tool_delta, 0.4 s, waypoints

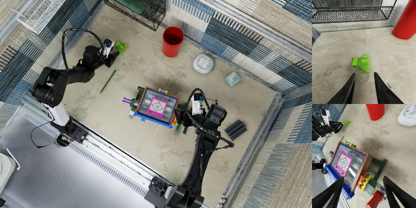R 132 1005 157, -44 71 54, 89 44 14, 87. L -224 1136 503, 56 50 66, 76 0 -65, 40. Camera 1189, 0 98 18, 100 0 0

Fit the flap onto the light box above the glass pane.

R500500500500500500501 L499501554500501500494
